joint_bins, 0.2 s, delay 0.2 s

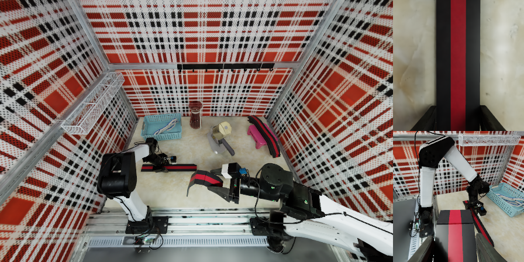R joints 66 51 54 -17 -10 -3, 110 5 345, 24 94 -23, 97 -24 0, 49. L joints 4 105 58 -44 24 93, 302 255 14, 2 -41 -91, -100 -2 -1, 49. Camera -43 58 798, 64 1 -77, 1 -100 0

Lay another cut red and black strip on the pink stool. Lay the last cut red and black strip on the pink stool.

128 128 128 128 128 128 106 128 128 128 129 128 128 113
